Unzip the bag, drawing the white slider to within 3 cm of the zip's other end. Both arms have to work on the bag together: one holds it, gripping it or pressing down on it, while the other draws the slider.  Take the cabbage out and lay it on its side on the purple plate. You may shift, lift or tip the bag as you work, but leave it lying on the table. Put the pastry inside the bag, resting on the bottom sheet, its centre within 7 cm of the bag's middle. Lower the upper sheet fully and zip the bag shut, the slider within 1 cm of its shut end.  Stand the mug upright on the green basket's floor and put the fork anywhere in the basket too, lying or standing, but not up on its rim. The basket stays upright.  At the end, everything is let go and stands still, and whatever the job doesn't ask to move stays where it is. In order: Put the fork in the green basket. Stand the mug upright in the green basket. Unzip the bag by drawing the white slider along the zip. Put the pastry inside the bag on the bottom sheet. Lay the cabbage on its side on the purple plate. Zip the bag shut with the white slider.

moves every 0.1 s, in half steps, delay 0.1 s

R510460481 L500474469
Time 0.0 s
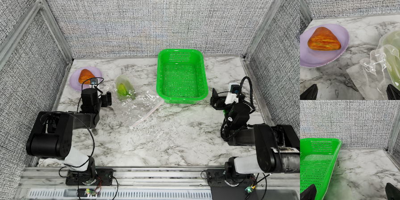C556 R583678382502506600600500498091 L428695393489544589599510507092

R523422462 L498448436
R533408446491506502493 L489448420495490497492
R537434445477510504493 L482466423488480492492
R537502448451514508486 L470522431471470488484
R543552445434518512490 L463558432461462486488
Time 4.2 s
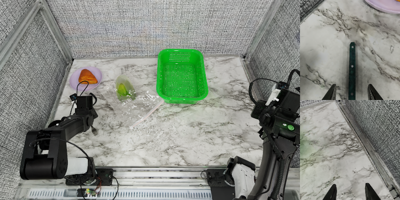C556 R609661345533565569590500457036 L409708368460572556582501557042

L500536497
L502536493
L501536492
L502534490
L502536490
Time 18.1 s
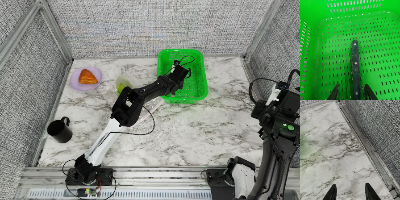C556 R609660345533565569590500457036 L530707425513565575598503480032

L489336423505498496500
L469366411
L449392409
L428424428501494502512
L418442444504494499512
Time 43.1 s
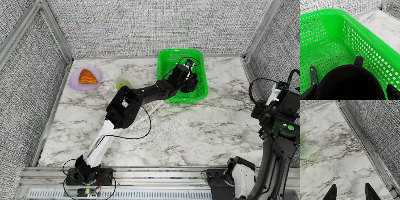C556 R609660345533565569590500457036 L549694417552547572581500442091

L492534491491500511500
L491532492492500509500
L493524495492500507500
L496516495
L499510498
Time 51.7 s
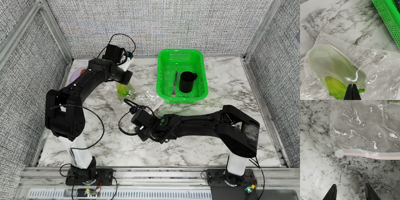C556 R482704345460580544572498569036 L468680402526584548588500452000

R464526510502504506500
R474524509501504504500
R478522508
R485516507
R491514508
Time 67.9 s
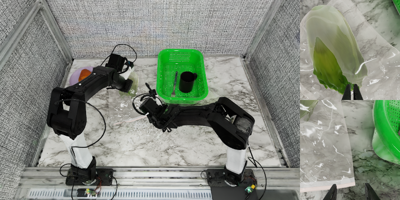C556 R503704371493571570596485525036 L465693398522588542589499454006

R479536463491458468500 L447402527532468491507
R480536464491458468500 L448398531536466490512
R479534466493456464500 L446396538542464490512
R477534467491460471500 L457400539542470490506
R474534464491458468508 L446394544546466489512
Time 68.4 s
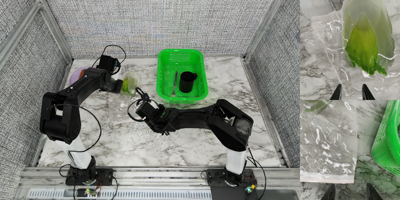C556 R501702369495567574585464538040 L451692395508589544597503476027

R474532467493456467508 L442388549550462491512
R476534468491460471505 L455390549549470490506
R474534470494458468505 L448390553549464492512
R475534471496456464505 L442392555552460493512
R477538473499454459506 L434398559551452495518
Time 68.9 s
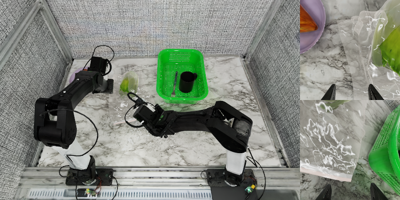C556 R500700367496562578571447546051 L438690395496587549600506499046

R479542473498452454500 L431402561553448497512
R484548475498452452505 L442406571551446498511
R489556475498452449500 L450418577550446500505
R492562478499452446506 L459434585545444501508
R492566481500452445500 L468442595547442502505
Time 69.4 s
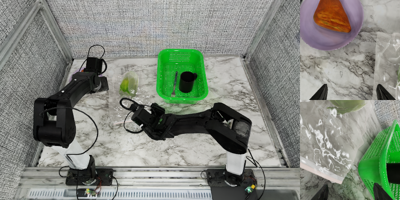C556 R498697367496553585544425549060 L424691398473583550594511534067

R490566485500454445505 L476440605548442504508
R490570485502454443500 L483438606549442502505
R488574486500454445505 L488440605548442504508
R488580486500454445500 L488446597545442504505
R486582483494462456500 L491440573541458502500
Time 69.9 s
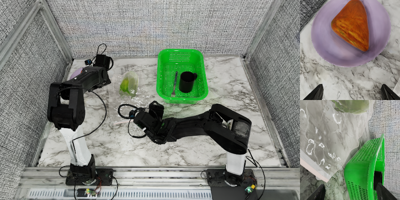C556 R500696368496543590514411543068 L419697411451576542575513564079

R483588483489466465500 L494444563537460500506
R482590482485470473500 L495442559535462501506
R483596480483472477500 L497444571535464501500
R485594479480474480500 L503448556531474500500
R486594478480476483500 L502448546528478499505
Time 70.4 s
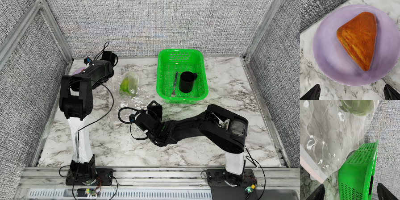C556 R499697369496539592503408539068 L416700417440573534560512579085

R486592478479478484500 L504444544528480499505
R486594478477478485500 L506442553530482501500
R488598476477478485500 L506446550530484501500
R488596476477478485500 L508450546527484501500
R488596476477478485500 L508450546527484501500
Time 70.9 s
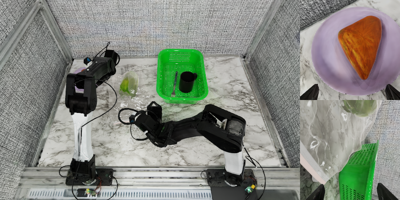C556 R499698369496538592502408538068 L415702420435571528550512586089

R488596476477478485500 L508448546527486501500
R488594476477478485500 L508446540526490499500
R490590477477478485500 L510442533526494499500
R490588477477478485500 L511440535526498499500
R489588475477478485500 L513440536526500499500
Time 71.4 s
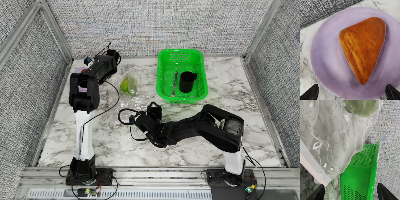C556 R499700370496538592502408538068 L414703421432570523543512589089

R489588475477478485500 L513440539526500499500
R488580476477480488500 L511444535523500499500
R483556480481482493500 L508458525518500500500
R478530487486484502500 L502474511511500498500
R481518490489488502500 L500482506507500499500
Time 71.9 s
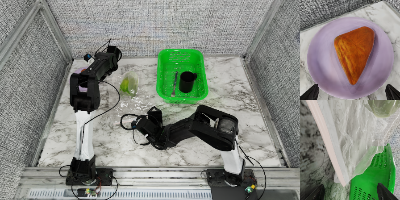C556 R500708368495543590494410543068 L416698425432568528543505590089

R484516490490490503500 L500484503
R487514490491490502500 L498486501
R487514490491492502500 L499486498
R491514492493492501500 L499490498
R493514492492494499500
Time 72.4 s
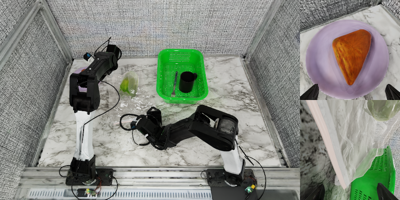C556 R499709368493544590494410544068 L416696426433567530543502590089

R493514492492494499500 L497506497
R496514493493496498500 L497510497
R496514493493496498500 L499508498
R496514493493496498500 L499506498
R496514493493496498500 L500506500
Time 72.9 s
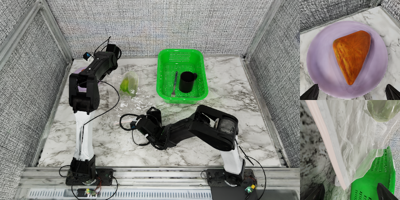C556 R498709368492544589495410544068 L416695425433567531543502590089

R496512493493496498500 L500506500
R496512493493496498500 L502504499
R496512493493496498500 L500504500
R496512493494496500500 L500504500
R496512493494496500500 L500504500
R496512493494496500500 L500504500
R498512494493496498500 L500504500
R498512494493496498500 L500504500
R498506494493496498500 L478522508
R498500494493496498500 L456538519
R498500494494496500500 L459540519
R499494498 L449554523
R503490500 L456562522
R504488502 L463564524496504498500
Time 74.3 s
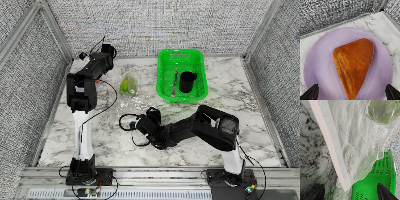C556 R497709367489546588495411546068 L409697428431566531541501591089

R505488503 L476554518495504497500
R507488508 L485552516496504495500
R506488510502504496500 L490548513498504494500
R506488513502504496500 L492548515499504496500
R506488513503504497500 L492544512
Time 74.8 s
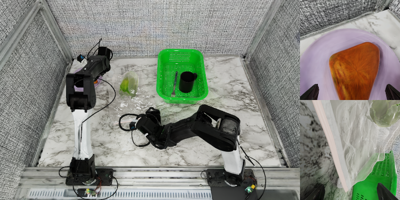C556 R497709367488548587493412548068 L403703431431566530541501591089

R505486515 L492546509
R505486515504504499500 L494548505496504495500
R503486516504504499500 L494548505496504495500
R503486519504504499500 L494550505496502495500
R504486520506506498500 L494548505496502495500
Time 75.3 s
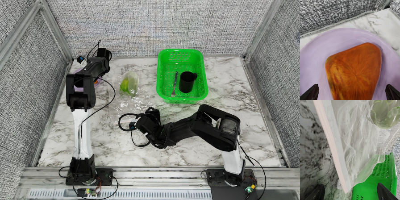C556 R496709367487549586492413548068 L402706431431566531542501591089

R506486519506506498500 L495544504496502495500
R510486518506508498500 L498534504496502495500
R510486518509510498500 L500530503496504495500
R511486516509510498500 L500530503496504495500
R511486516509510498500 L500530503
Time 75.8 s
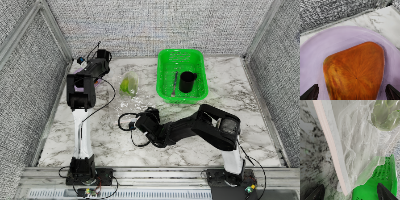C556 R495709367486550585492413549068 L401708432431566530542502591089

R511486516509508498500 L500530503
R510488515507508499500 L500526500
R509488513507508499500 L500520500
R506488510507506499500 L502510499
R505488506506504500500
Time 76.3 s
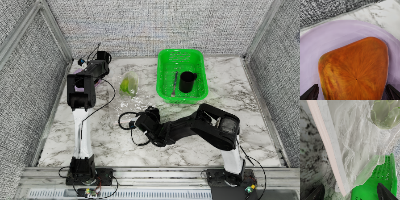C556 R496709369489549586491413548068 L401712432433568530543503590089

R501490504
R498490501 L500494500
R496492501 L498494501
R496492501 L500494500
R496492501 L500494500
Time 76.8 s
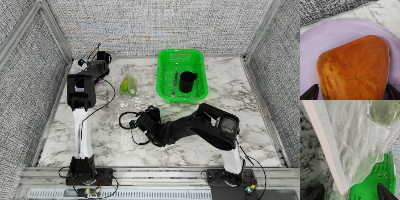C556 R497708369490548587491412547068 L401713432433568530543503590089

R496494501 L500494500
R497494500 L500494500
R497496500 L500494500
R499496498 L500496500
L498496501
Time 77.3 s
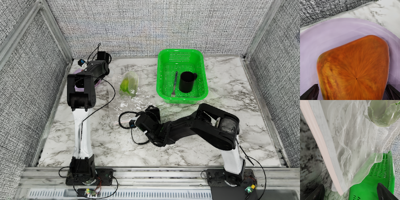C556 R497708369490547587492412547068 L401713432433568530543503590089

L500494500
R498498501 L500496500501498502495
R497498505 L500496500501498502495
R497498508 L500496500501498502490
R495498512 L500496500501500502490
R495498510 L500496500501500502490
R494500508 L500496500501500502490
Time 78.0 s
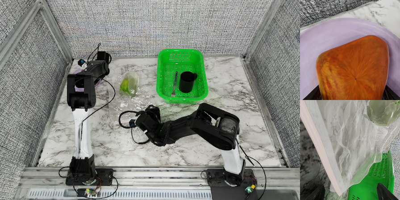C556 R497707370490547588492412547068 L401713432433568530543503590076

R494502502 L500496500501500502490
R494504502 L498496501501500502490
R494504502 L498496501501498502490
R494504502 L498496501501500502495
R496504501 L498496501500500500495
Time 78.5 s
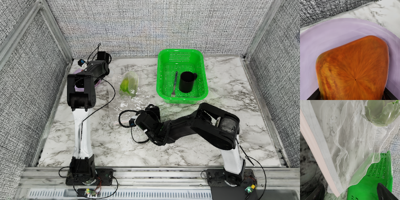C556 R496707371490547588493412546068 L401712432433568530543503590070

R497506500 L498498501502500499495
R500506500 L501496502502500499505
R500506500
R500506500
R500506500
